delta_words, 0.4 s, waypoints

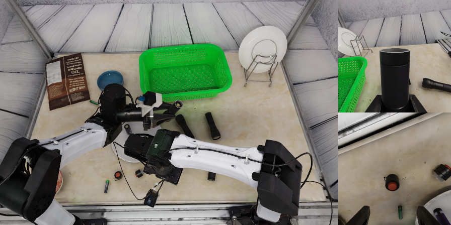R -22 714 174, -2 100 2, -93 -2 37, 58. L -1 605 342, 99 14 10, 9 11 -99, 27. Camera 800, -1 87 49, 100 1 0

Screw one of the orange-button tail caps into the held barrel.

R right 2 down 10 near 3 tipnear 1 ccw 1 tipright 2 L right 0 tipaway 0 close 27
